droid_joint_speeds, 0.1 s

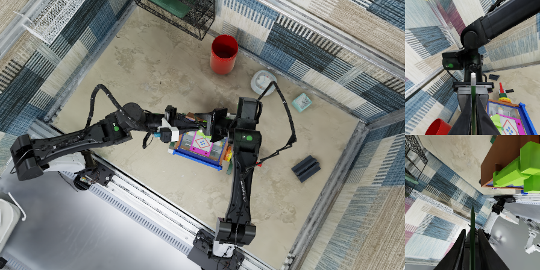R joints 24 112 113 -64 -56 86, 345 1 283, -11 86 -49, -77 -39 -50, 23. L joints -36 77 57 19 27 30, 307 -14 353, 45 -89 -1, -78 -39 -49, 6. Camera 163 -126 1189, 16 9 -98, 53 -85 0

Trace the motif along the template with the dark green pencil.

[0.00, -0.01, -0.04, 0.03, -0.01, 0.03, 1.00, 0.02, 0.00, 0.01, -0.03, -0.01, -0.01, 1.00]
